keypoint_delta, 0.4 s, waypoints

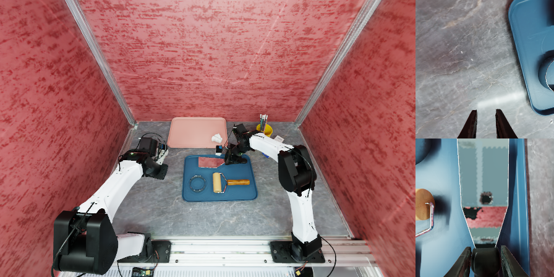R 112 758 464, -47 88 1, -1 -2 100, 31. L -212 679 349, 9 95 31, 96 0 -27, 20. Camera 797, 1 77 63, 100 -1 0

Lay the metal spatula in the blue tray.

R494516495497497521498501459 L500500500500500501500500500
